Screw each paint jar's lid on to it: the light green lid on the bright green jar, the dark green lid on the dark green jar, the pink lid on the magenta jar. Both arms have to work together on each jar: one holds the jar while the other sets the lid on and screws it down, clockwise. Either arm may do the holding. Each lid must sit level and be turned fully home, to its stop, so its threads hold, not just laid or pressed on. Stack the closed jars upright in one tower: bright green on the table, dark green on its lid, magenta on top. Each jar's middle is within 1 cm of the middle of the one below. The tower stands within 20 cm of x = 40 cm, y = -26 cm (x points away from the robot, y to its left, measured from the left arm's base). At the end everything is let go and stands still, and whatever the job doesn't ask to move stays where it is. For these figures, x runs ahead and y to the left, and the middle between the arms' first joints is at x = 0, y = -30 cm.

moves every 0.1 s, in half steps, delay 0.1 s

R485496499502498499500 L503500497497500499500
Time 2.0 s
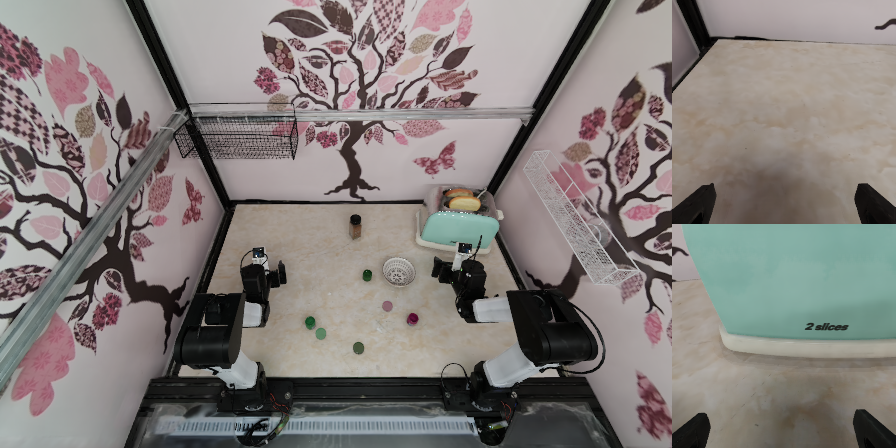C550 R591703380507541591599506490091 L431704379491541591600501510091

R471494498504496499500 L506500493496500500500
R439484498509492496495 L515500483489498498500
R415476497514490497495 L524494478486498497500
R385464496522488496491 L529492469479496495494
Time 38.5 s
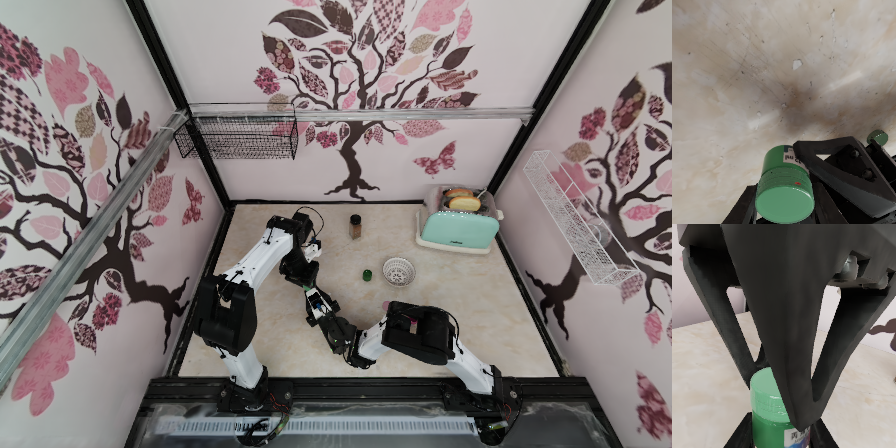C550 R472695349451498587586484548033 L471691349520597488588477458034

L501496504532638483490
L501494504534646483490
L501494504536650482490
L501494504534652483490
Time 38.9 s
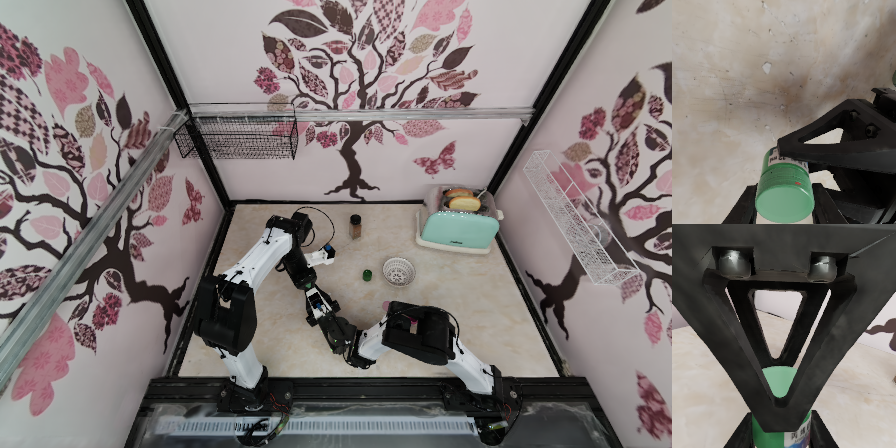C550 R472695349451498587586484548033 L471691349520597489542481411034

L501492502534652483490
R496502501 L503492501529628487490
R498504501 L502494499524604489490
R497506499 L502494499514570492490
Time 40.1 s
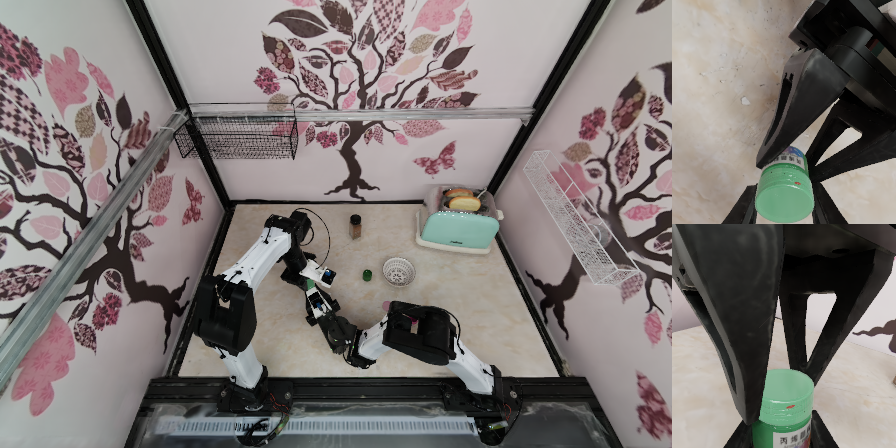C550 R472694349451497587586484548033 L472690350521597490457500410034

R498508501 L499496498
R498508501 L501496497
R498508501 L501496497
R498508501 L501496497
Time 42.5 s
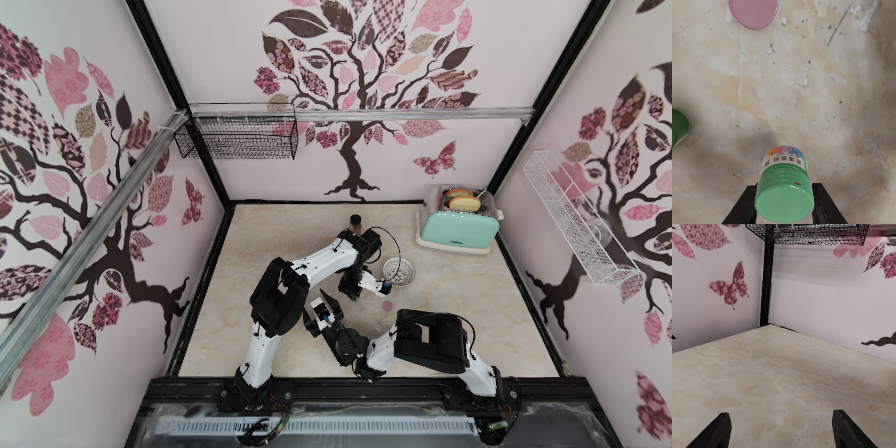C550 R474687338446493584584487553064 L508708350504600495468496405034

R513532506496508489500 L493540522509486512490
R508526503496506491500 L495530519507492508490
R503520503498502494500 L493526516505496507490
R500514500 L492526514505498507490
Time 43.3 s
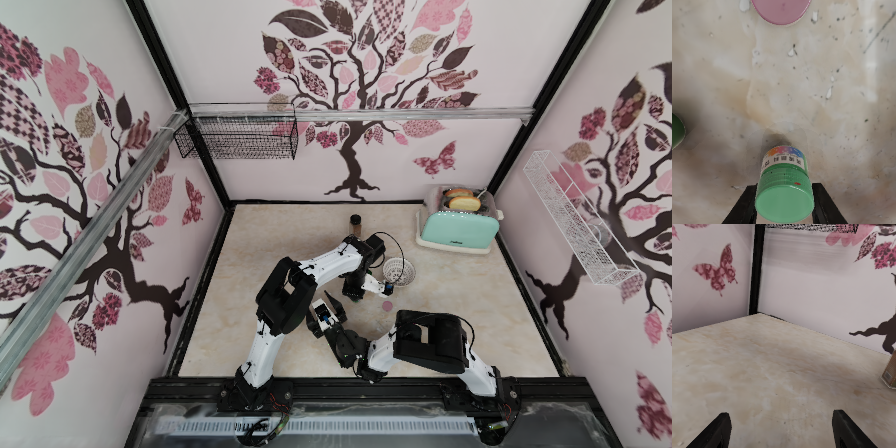C550 R477691339450497587586483549064 L508713352500600499475499403034

L494506502
hold
hold
L500496500
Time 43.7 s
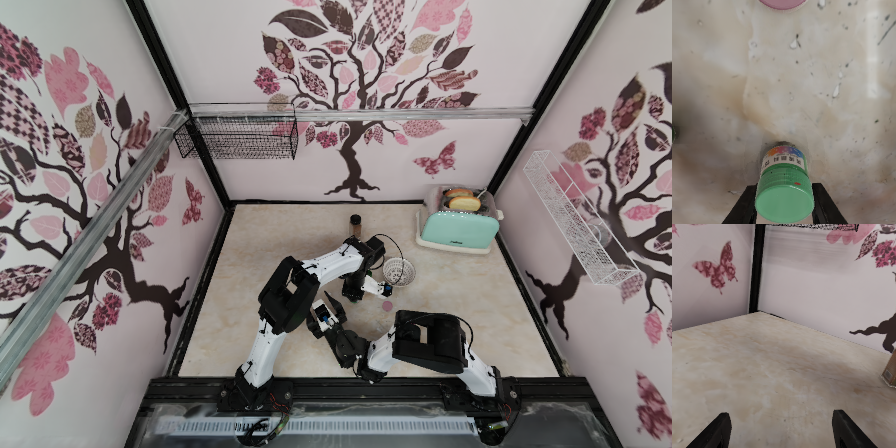C550 R477692339450497587586483549064 L507715353498600499475498403034

L502496499
L502496499
L500496500
L500496500
L502496499
L502496499
L500496500
L500498500
L500500500
L500506500
L500510500
L500512500
L500512500
L500510500
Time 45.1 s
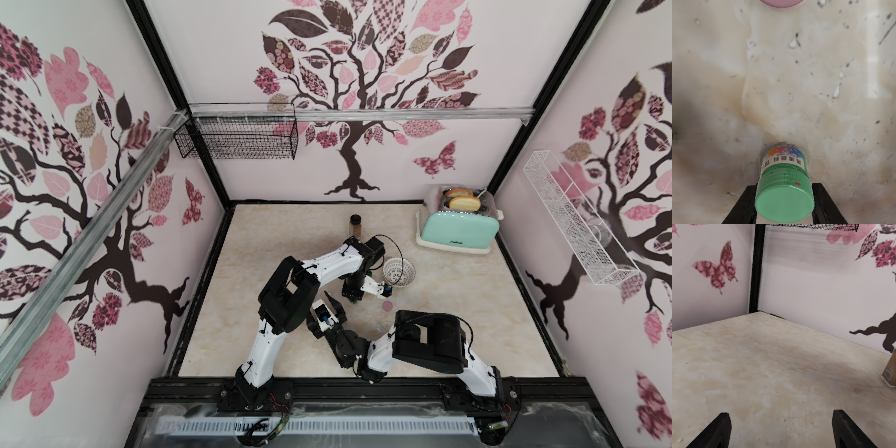C550 R477692339450497587586483549064 L507715352498600499475498403034

L502508499
L500508500
L500508500
L500508500
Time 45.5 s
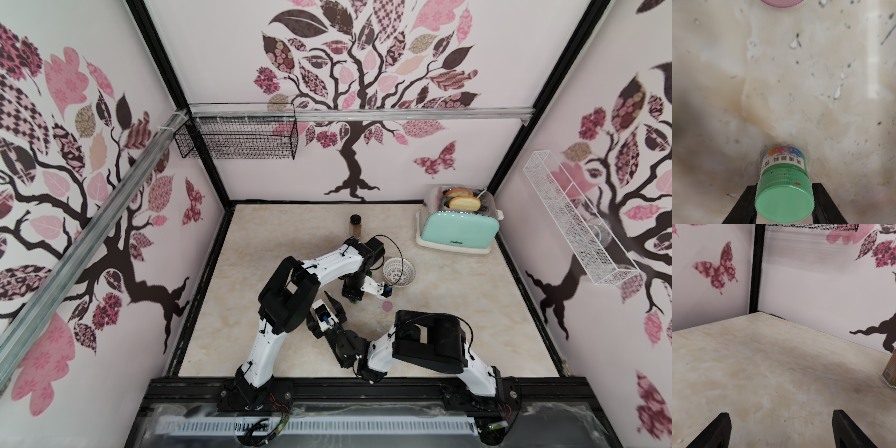C550 R477692339450497587586483549064 L507715353498600499475499403034

L500506500
L499506498
L499506498
L499506498
L499506496
L499506496
L499506496
L499506498
L499506496500500500531
L499504496498500501531
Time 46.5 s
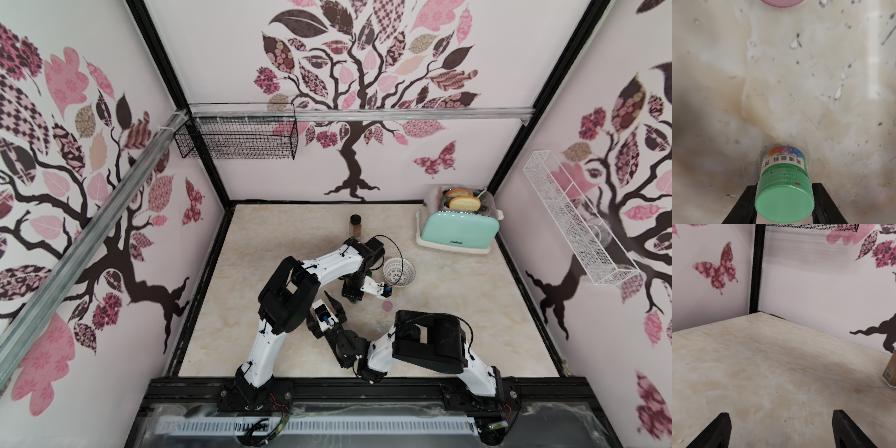C550 R477692339450497586586483549064 L507716353499600499475499403038

L500500500500500500522
L506490504
R500500500 L506484504
L506478504
R501502502 L506462504
L506444504
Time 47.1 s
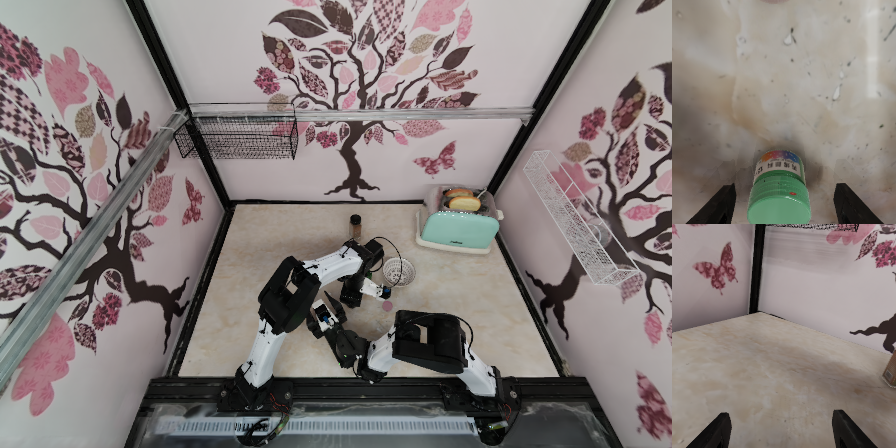C550 R477692339450497586586483549065 L507717352498600499475498403064

R501506504 L512432515501492497500
R501510504 L517428521502486495500
R502512506 L534444545500464489500
R504518505 L544470562496446484500
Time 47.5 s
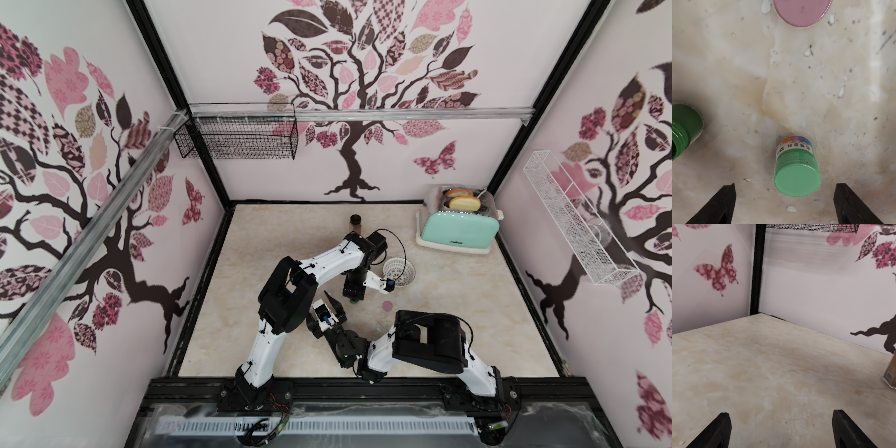C550 R476691339450497586585484549065 L510709355501600501478501402064

R504520505 L555502580495430481500
R504520505 L556522583492420479500
R504516505 L549518565493430481500
R502514506 L543506550496442484500
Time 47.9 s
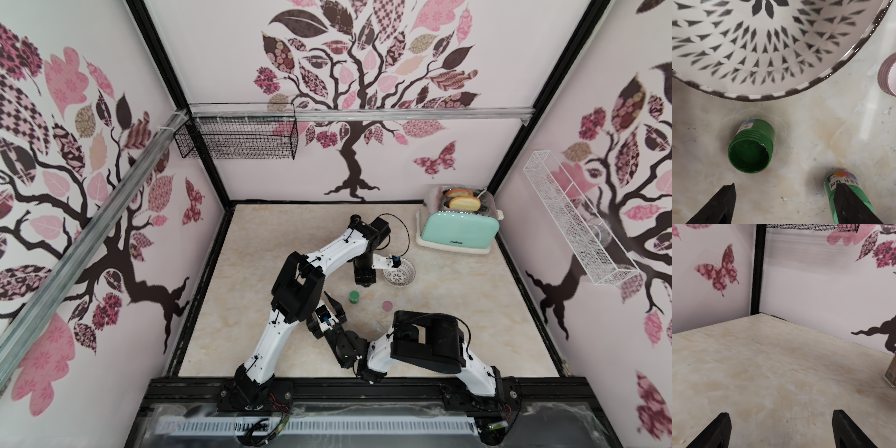C550 R476692339449496586585484550065 L518710368510599502509502400064

R504514505 L525492527498462488500
R502514506 L517486517501476491500
R501512504 L507486508500486496500
R501508502 L505488509501492497500
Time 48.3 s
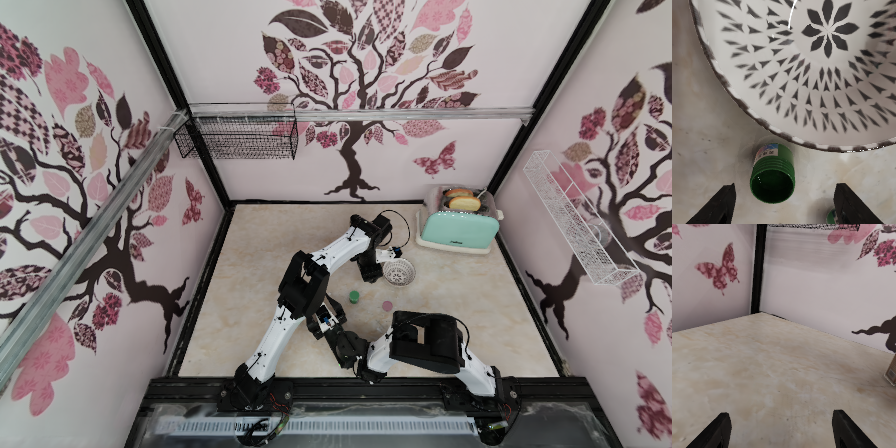C550 R476693339449497586585484550065 L522711372513599502527499404064

R501504502 L505488509503494497500
R501500502 L506488510503496497500
R501500502 L505490507
L505492507
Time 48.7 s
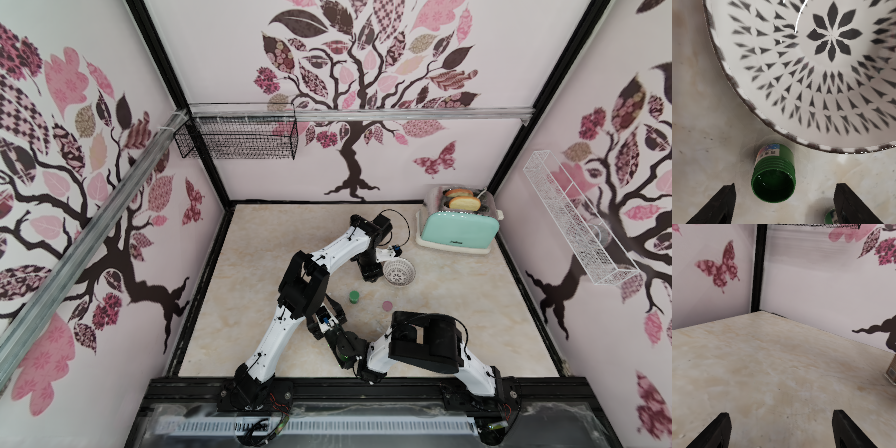C550 R476694339449497586585484550065 L522711372514599503529499404064

L501498504
hold
hold
hold
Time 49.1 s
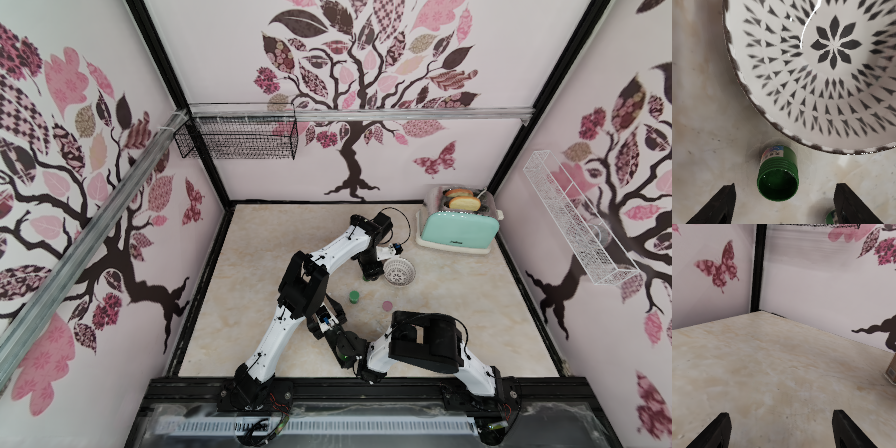C550 R476694339449497586585484550065 L523710373515599504530500405064

hold
hold
hold
hold
hold
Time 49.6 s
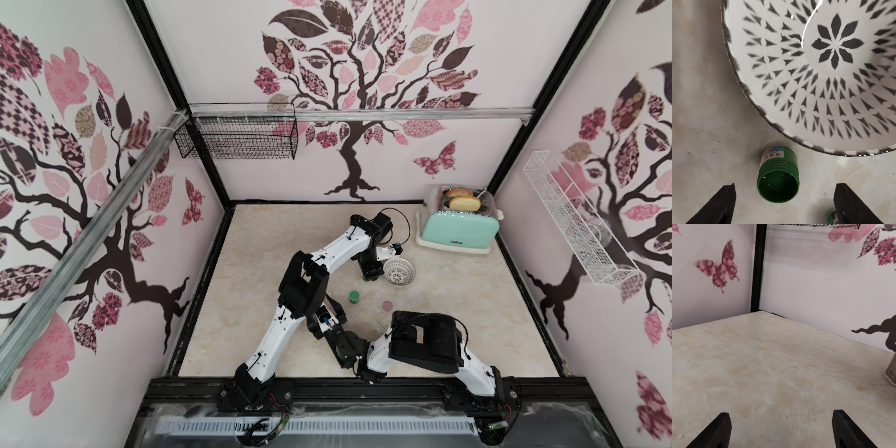C550 R476694339449497586585484550065 L523710373515599504530499405064

hold
L494506502
L491512505
L487524505
L487536505
L489538500
L498528501
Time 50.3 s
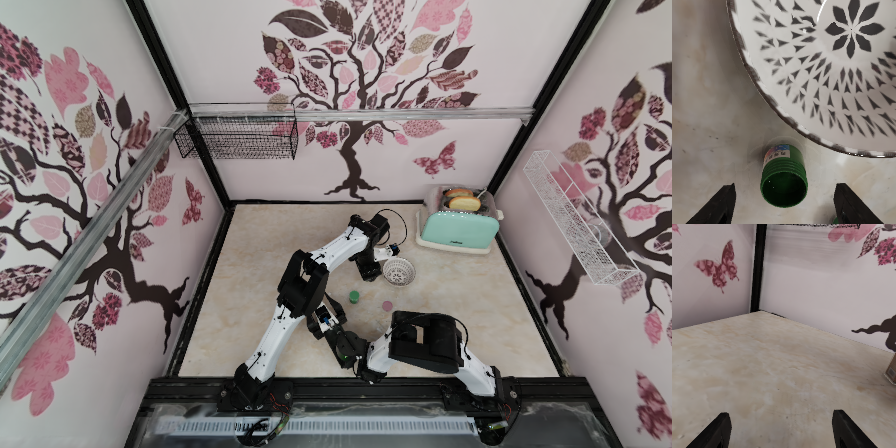C550 R476694339449497586585484550065 L520713374514599503531498405064

L503516501
L505508502
L503502501
L503500501
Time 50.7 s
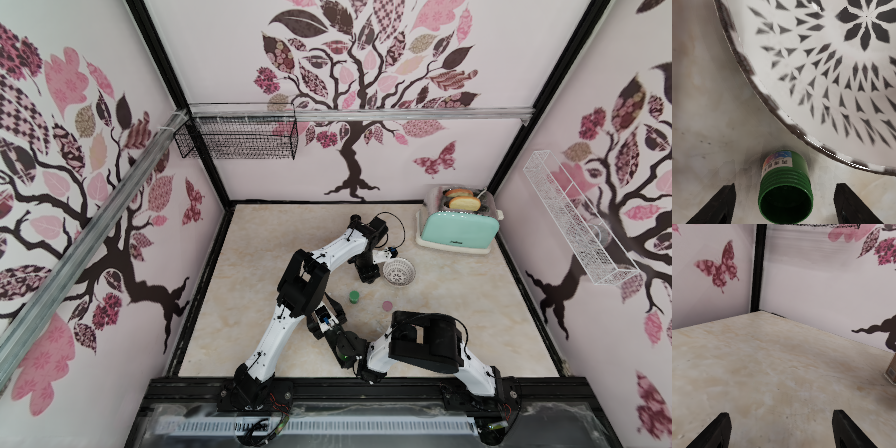C550 R476694339449497586585484550065 L520716374514599503532499405064

hold
hold
hold
L502496499
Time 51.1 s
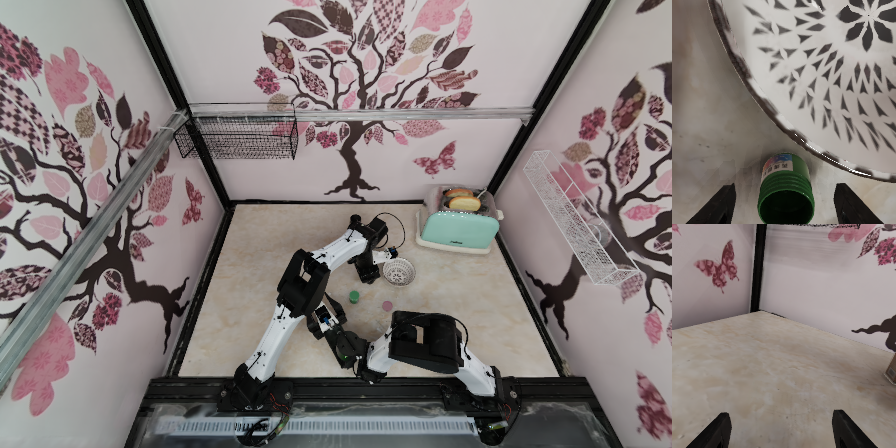C550 R476694339449497586585484550065 L520717374514599503531499405064

L503492501
L503490501
L503490501
L502490499
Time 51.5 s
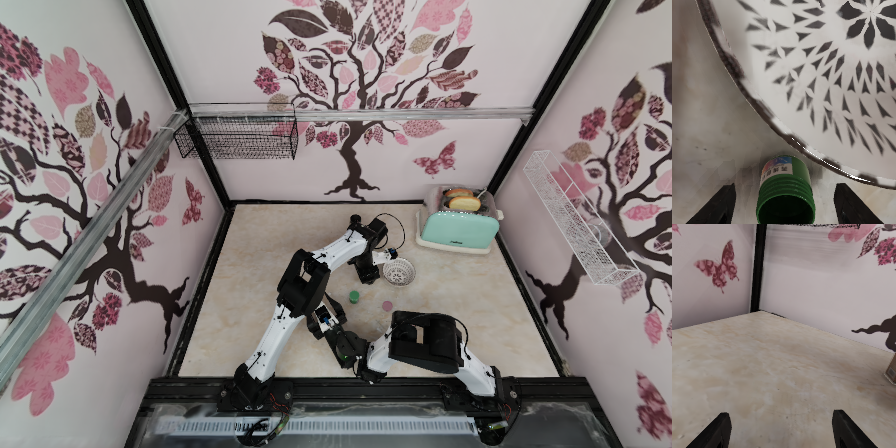C550 R476694339449497586585484550065 L520718374514599503530499405064

L502488499501500497460
L502488499502500499460
L503488501502500499477
L501488502502500499490
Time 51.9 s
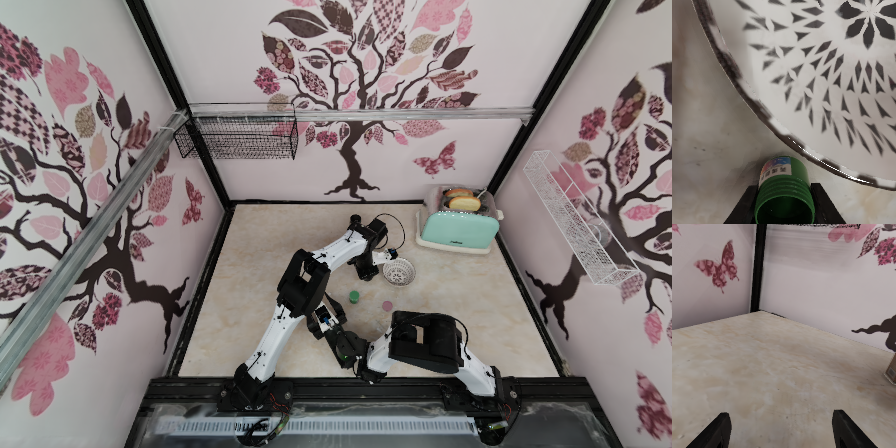C550 R476694339449497586585484550065 L520718374514599503530498405032

L501482502502500499490
L501476502502500499490
L495466498500494500490
L488456496497490499490
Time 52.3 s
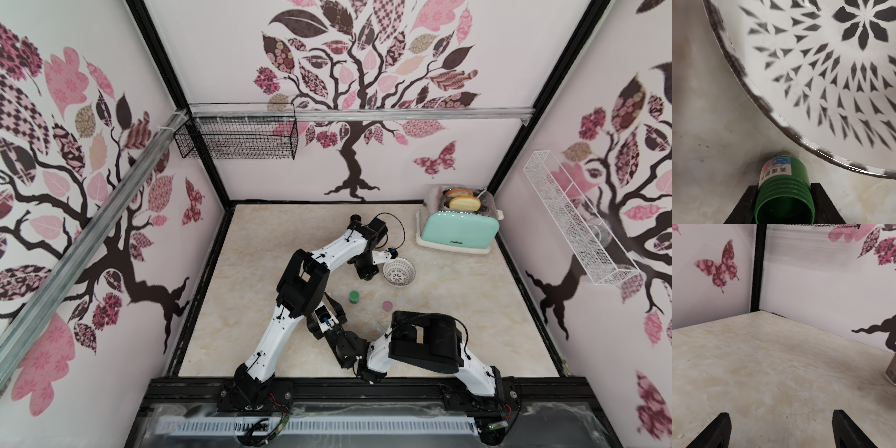C550 R476694339449497586585484550065 L520716373514599503530499405032

L468438489495472498490
L449426484494454496490
L413424469489428494490
L388432455483408494490
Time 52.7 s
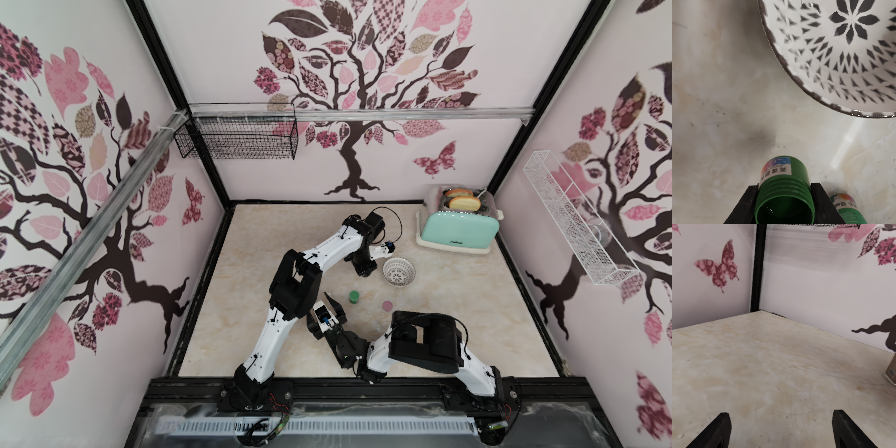C550 R476694339449497586585484550065 L516707372516599505541498409032

L373446444478392493490
L374456440476384492490
L373468432476378492490
L376474428475374490490
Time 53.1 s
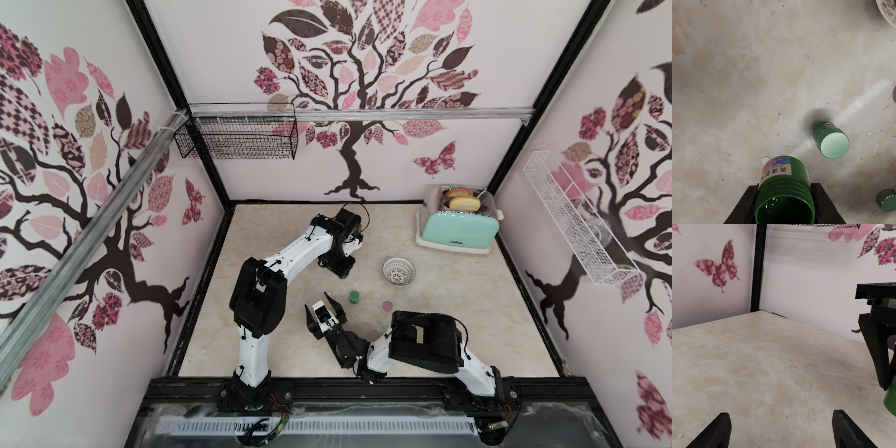C550 R476694339449497586585484550065 L494695362517598505580489441032

L388484434476382492490
L402488441478392493490
L429498457481416495490
L448506465482436498490
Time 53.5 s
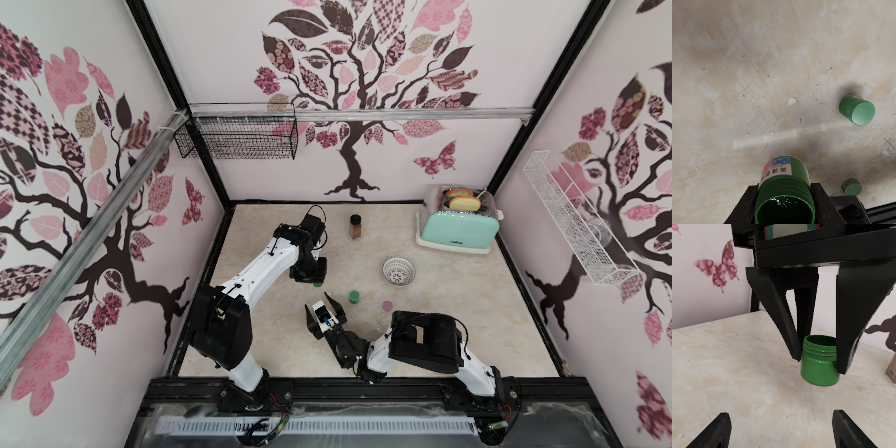C550 R476694339449497586585484550065 L476690352519598508598482493032

L473512480485460499490
L487514488487476501490
L493516492488486502490
L492516495491490504490
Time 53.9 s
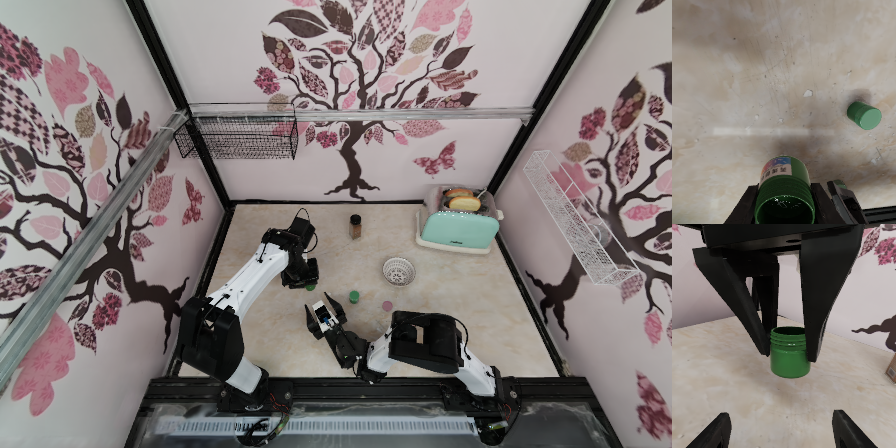C550 R476694339449497586585484550065 L472689349520598508597479512032

L492516495491492505490
L492516495491494505490
L492514495493496505490
L492514497493498505490
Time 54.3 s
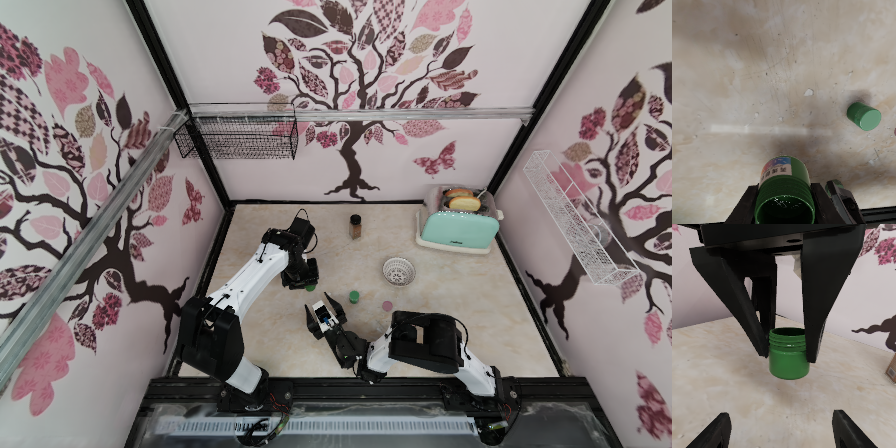C550 R476694339449497586585484550065 L472689349519598508597480515032

L493512498495498504490
L498510501
L498506501
hold
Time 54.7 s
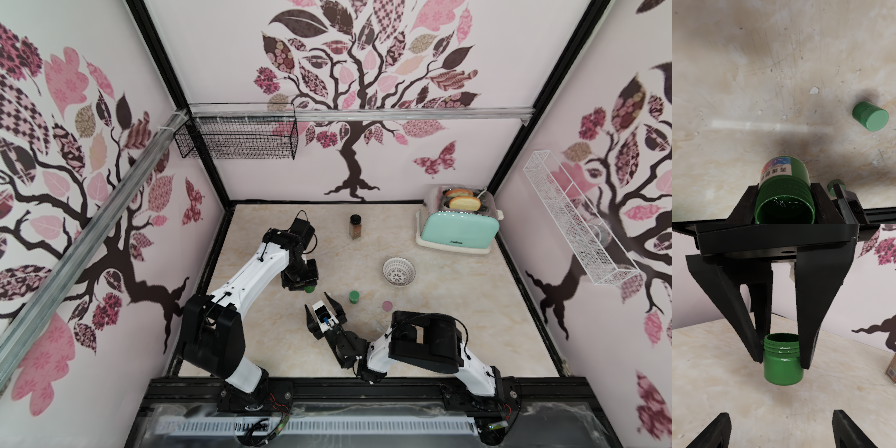C550 R476694339449497586585484550065 L471690348518598505597481517032

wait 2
R498496505
R495490510
R486484520
R479476530
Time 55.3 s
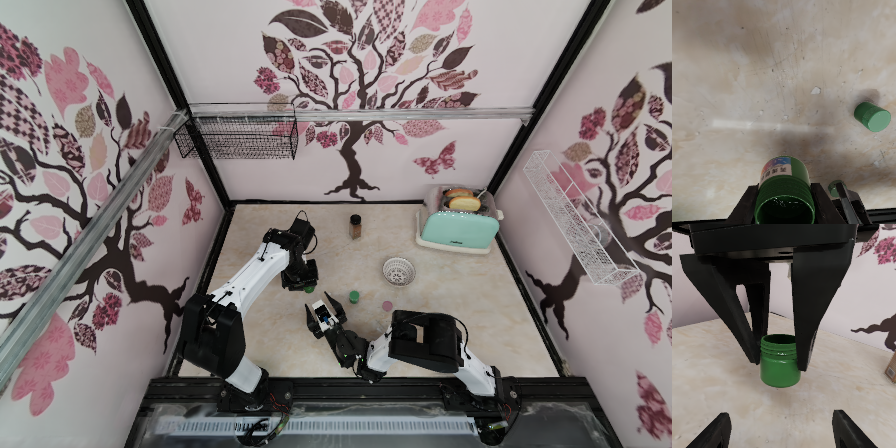C550 R476694340450498586585483549065 L471691348518598505597481517032

R473480536
R473488536
R477498528
R479510519
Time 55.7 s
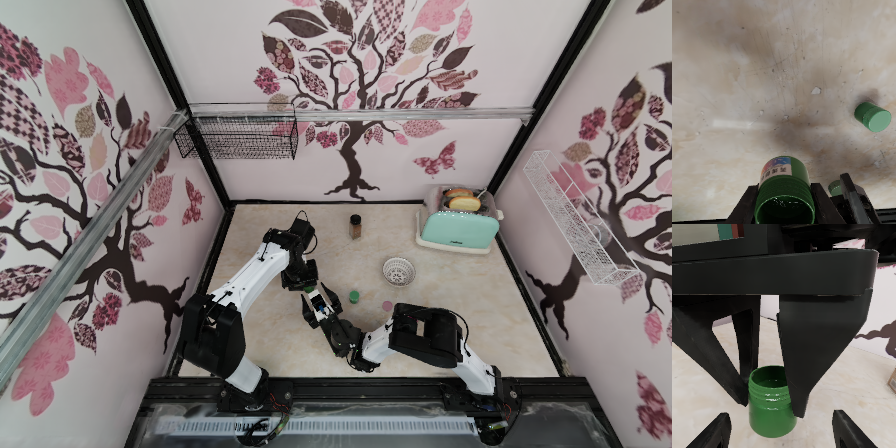C550 R473690347451496587586485548065 L471691348518598505597481517032

R486518508
R490516502
R493510498
R495504498
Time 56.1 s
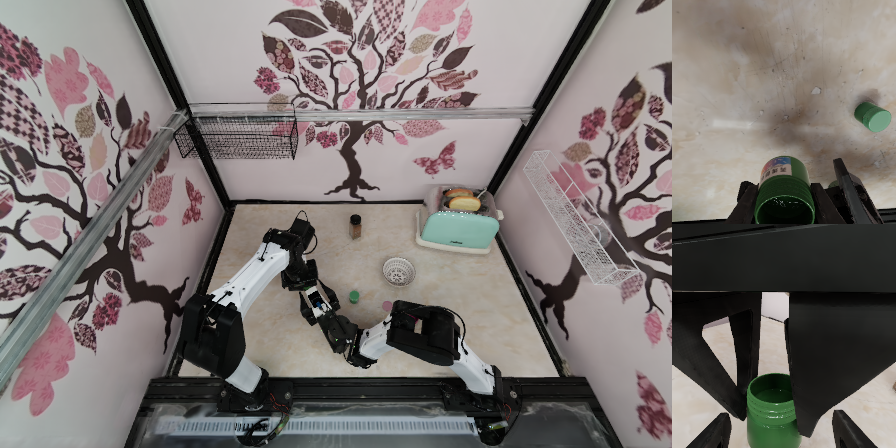C550 R472691348450497587586484549065 L471691348518598505597481517032

R497504499
hold
hold
hold
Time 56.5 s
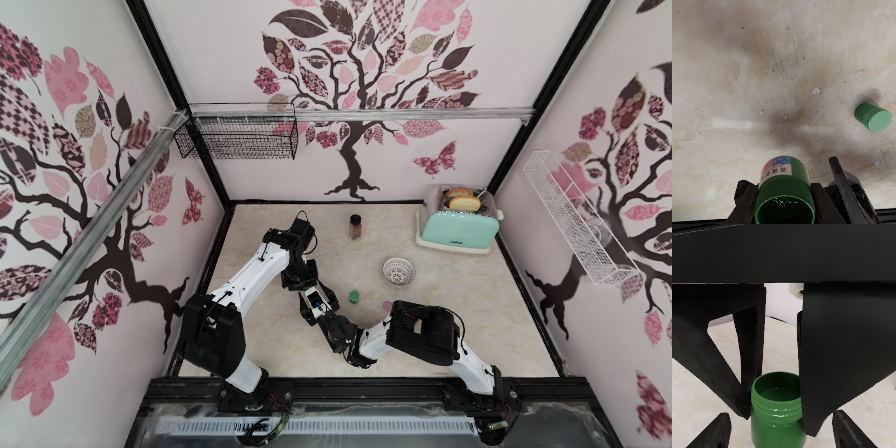C550 R471692348449497586585484550065 L471691348518598505597481517032

hold
hold
R500498500500500500460
R500500500500500500460
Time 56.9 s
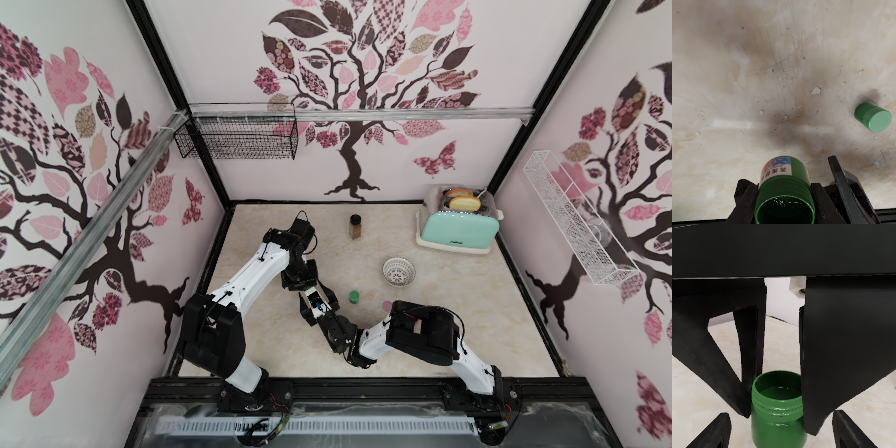C550 R471692348449497586585484550055 L471691348518598505597481517032

R500500500500500500473
R500492500501502504487
R500492500501502504487
R501492502501502504487
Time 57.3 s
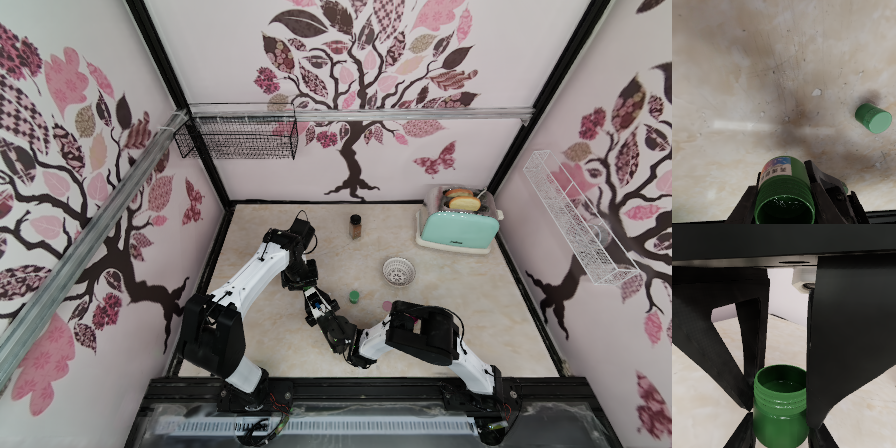C550 R471693348449498586585483550033 L471691348517598506597482517032

R501492502 L502500499499500498533
R500492500 L502498499500500500533
R497492499 L506498498499500498521
R494494496 L516496496
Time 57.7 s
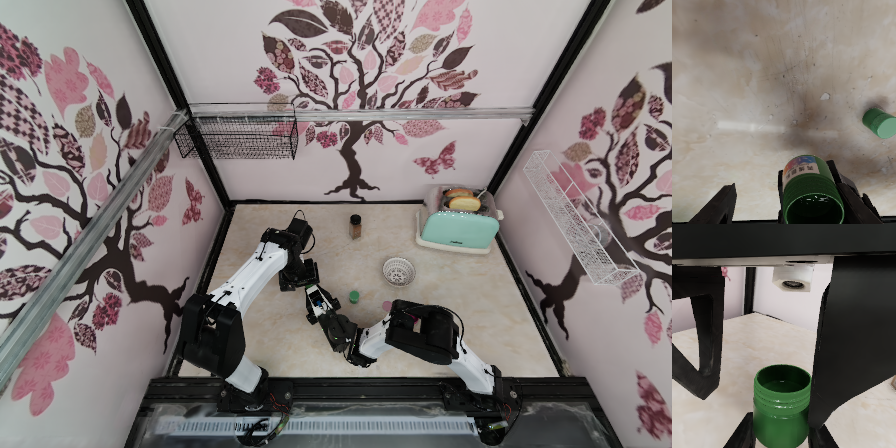C550 R472693350451498587586484548033 L468691349515599506597484518063

R494494496 L514490497
R494496496 L512484498
R496496495 L509468501
R497496497 L505452502
R514512508 L502442506498500494500
R531532518500498494490 L499438509499496496500
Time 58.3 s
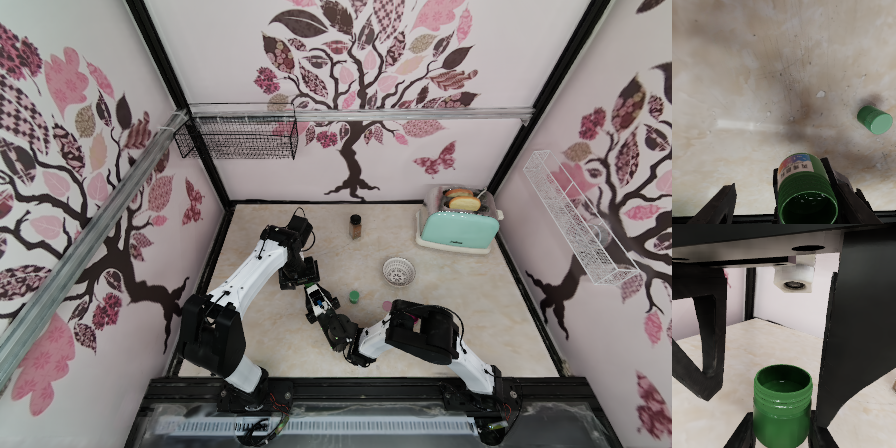C550 R472691350451495587586486548033 L469687349517598506597482518063

R571542543498502494490 L491454510495490504500
R604548565497504493490 L488470509491486510500
R633530583498508494490 L496490501490480513500
R644500588497508499490 L502504495491476514500
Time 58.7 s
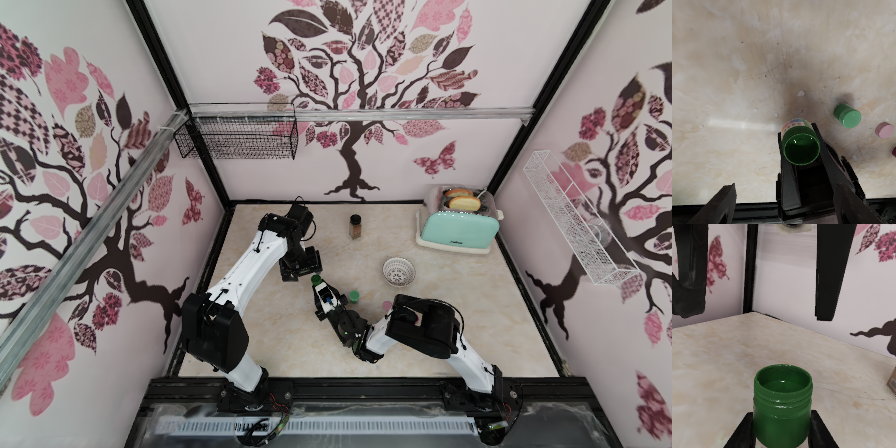C550 R484698357450499587585482549033 L472680352519598506595480523063

R641456582500506506490 L523524470491474516500
R637416578504504511490 L538538455494470517500
R634400575506506515490 L554562430495468519500
R632410569504508511490 L565574419498466518500
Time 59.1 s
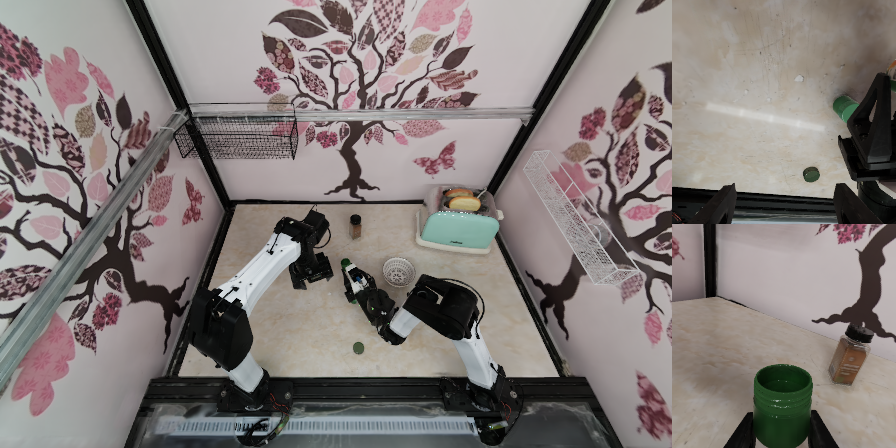C550 R504694371455500589588481544033 L479685345514599500594487531063

R624438559500518506490 L573572416506462515500
R616462551494528502490 L578566420509458512500
R607480542491546499490 L583564427511452511500
R604488535491560499490 L585566431511450511500
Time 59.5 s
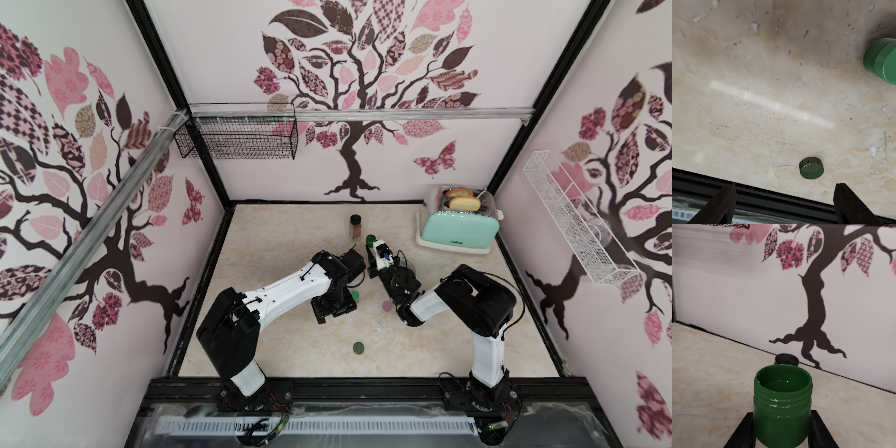C550 R523681383465494594593484533033 L494699326506600495592497540063

R603492533491568499490 L572568442509452512500
R603486533494572500490 L557566452505454513500
R589484524496562501490 L533544479508462510500
R577488515496552500490 L518526497509470507500
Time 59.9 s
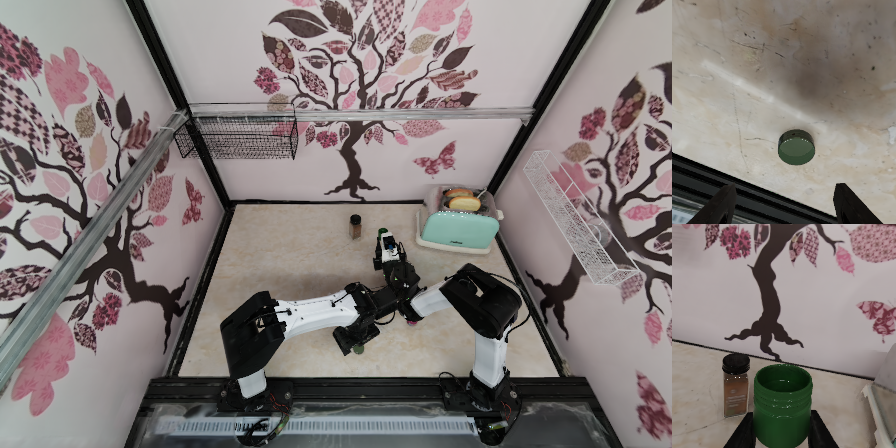C550 R533680388491496599598485509033 L507709311502600495585501553063

R559498507495536498490 L503510514509480507500
R544504502495524498490 L494504517509488507500
R533504498497518497490 L490502519509492507500
R527502498497514497490 L491498521509496507500
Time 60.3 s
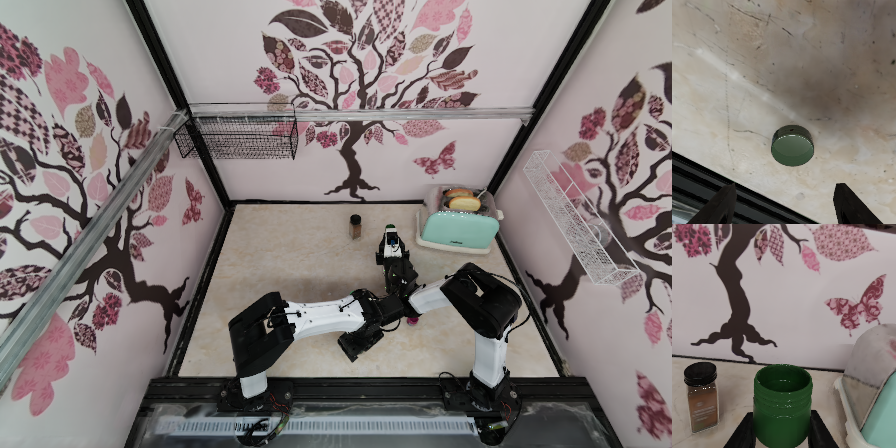C550 R538678390504496600599485495033 L509712309502600495579502562063

R525502499497512497490 L490498519509498507500
R523502499497510499490 L488498520509498507500
R518502497497508499490 L489498517507498506500
R512500498 L492498512504498505500
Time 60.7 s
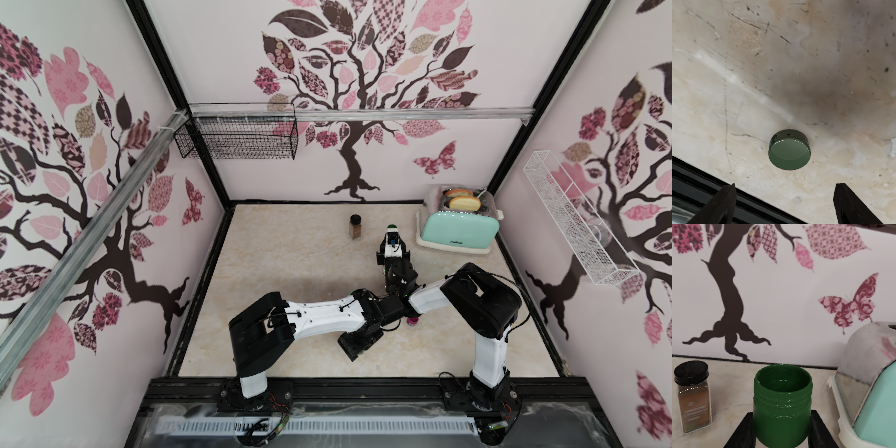C550 R539679390508496600598484492033 L509712311501600497578501562063

R509498496 L493498505
R506498498 L494500500
R505496496 L495500498
R503496497
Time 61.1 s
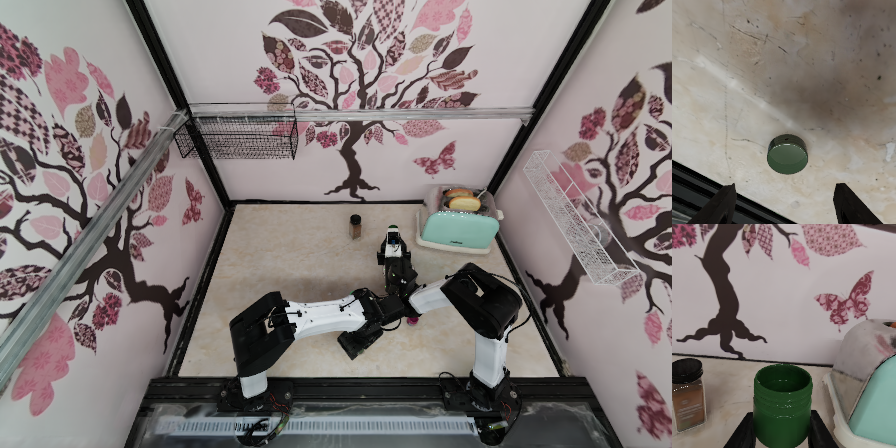C550 R540679390509497600598484490033 L508711312499600499578501562063

hold
hold
hold
hold
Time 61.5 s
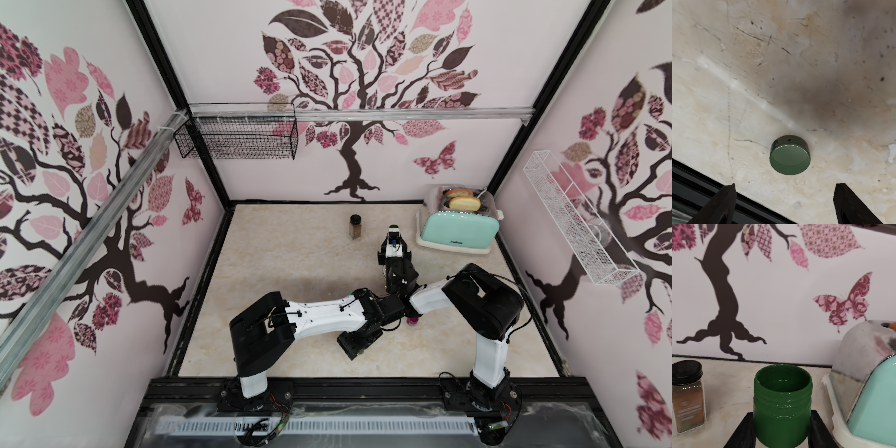C550 R540678389509497600598484490033 L508711311499600499578502563063

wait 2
L502508499
L504514500
L507528502
L511540502
L511546500
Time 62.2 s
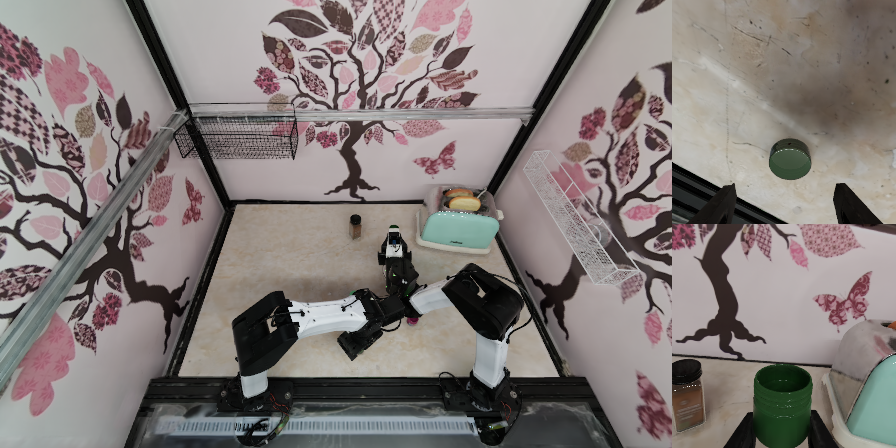C550 R540679389510497600598484490033 L508713312498600499578503563063

L506548498
L504540499
L504532499
L506520500
